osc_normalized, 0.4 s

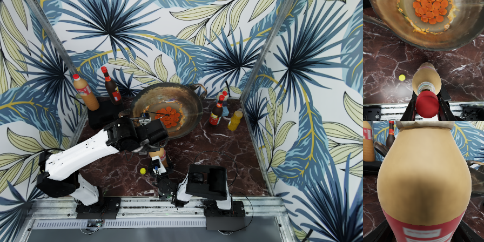R 202 22 152, 97 24 1, 23 -96 18, 66. L 194 45 296, 46 -9 -88, 7 -99 13, 28. Camera -128 -67 902, 59 -2 -81, 2 -100 4

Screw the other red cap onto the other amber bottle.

[0.000, 0.000, 0.000, 0.000, 0.000, 0.000, 0.44, 0.001, -0.013, -0.111, 0.004, 0.002, 0.000, 1.00]
